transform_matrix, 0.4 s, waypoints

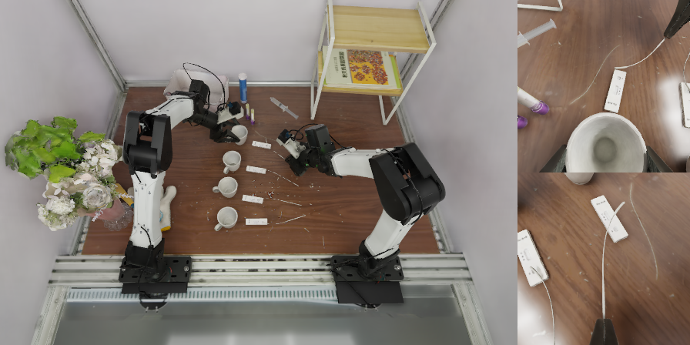R 358 -98 40, 44 49 -75, 77 -64 3, 1. L 462 84 61, 0 -78 -63, -100 0 0, 61. Camera -150 15 874, 48 -1 -88, -1 -100 1
right matrix: 0.462 0.770 0.439 0.358 0.593 -0.637 0.493 -0.098 0.659 0.033 -0.751 0.040; gripper: 0.001
left matrix: -0.002 -1.000 0.002 0.462 -0.628 0.000 -0.778 0.084 0.778 -0.003 -0.628 0.061; gripper: 0.061

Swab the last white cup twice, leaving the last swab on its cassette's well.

right matrix: 0.480 0.770 0.421 0.355 0.598 -0.638 0.485 -0.100 0.642 0.019 -0.767 0.029; gripper: 0.000
left gripper: 0.056
